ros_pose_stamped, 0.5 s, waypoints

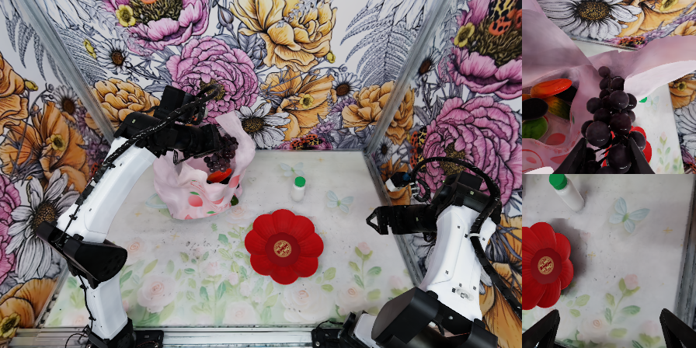R 258 -403 223, 47 24 -85, 17 -97 -18, 94. L 440 57 325, 55 -44 -71, -12 -88 46, 39. Camera -63 -60 797, 64 -1 -76, -1 -100 0
right_pose: {position: {x: 0.2579, y: -0.4026, z: 0.2228}, orientation: {x: -0.961, y: -0.059, z: -0.249, w: 0.108}}
right_gripper: {position: 0.0942}
left_pose: {position: {x: 0.4402, y: 0.0566, z: 0.3254}, orientation: {x: 0.924, y: 0.015, z: 0.296, w: 0.244}}
left_gripper: {position: 0.0393}

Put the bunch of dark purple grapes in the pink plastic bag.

right_pose: {position: {x: 0.2581, y: -0.4024, z: 0.2229}, orientation: {x: -0.961, y: -0.059, z: -0.249, w: 0.108}}
left_pose: {position: {x: 0.4369, y: 0.0603, z: 0.3407}, orientation: {x: 0.915, y: 0.017, z: 0.312, w: 0.254}}
left_gripper: {position: 0.0000}
